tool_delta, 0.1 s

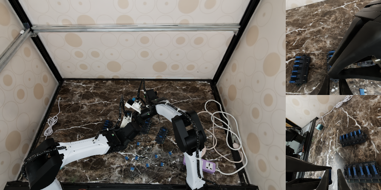R -86 803 443, -87 43 -23, 6 56 82, 15. L -95 811 418, 2 66 75, 98 14 -14, 15. Camera 929, -1 79 62, 100 1 0

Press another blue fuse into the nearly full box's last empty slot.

R501495501499501499501 L499500501500500500494
